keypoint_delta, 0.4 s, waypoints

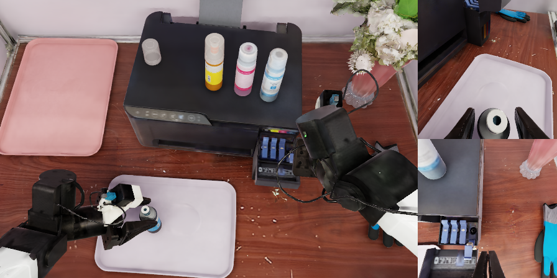R 204 622 303, 8 76 65, 100 -2 -10, 0. L -125 721 204, 85 44 28, 32 -3 -95, 46. Camera 830, 0 89 46, 100 0 0

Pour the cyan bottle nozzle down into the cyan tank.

R500500500 L499504500488503532506501475
